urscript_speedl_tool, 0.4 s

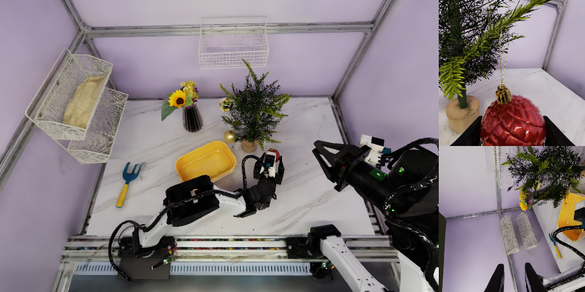R 222 459 278, -56 24 79, 9 97 -23, 20. L 181 755 421, 32 1 95, 94 -11 -32, 56. Camera 908, -2 85 53, 100 3 0

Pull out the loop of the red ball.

speedl(in_tool([0.000, 0.000, 0.000, 0.00, 0.00, 0.00]), a=5) # right
rq_move(200) # right
speedl(in_tool([0.011, 0.000, 0.002, -0.03, 0.00, 0.01]), a=5) # left
rq_move(117) # left
